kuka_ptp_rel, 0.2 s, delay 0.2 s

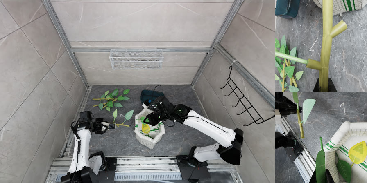R joints 50 79 75 -48 -20 20, 192 7 247, 12 67 -73, 62 -62 -47, 10. L joints 16 55 42 -55 39 108, 222 260 153, 45 -53 -72, -85 -1 -53, 9. Camera -127 77 902, 65 -3 -76, -4 -100 1

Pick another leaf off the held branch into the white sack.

R: PTP_REL {A1 1.29, A2 1.95, A3 -0.99, A4 -0.92, A5 4.74, A6 -1.05}
R: GRIP(0.0)
L: PTP_REL {A1 -1.11, A2 -0.02, A3 0.65, A4 -1.01, A5 -0.57, A6 -0.10}
L: GRIP(0.0)
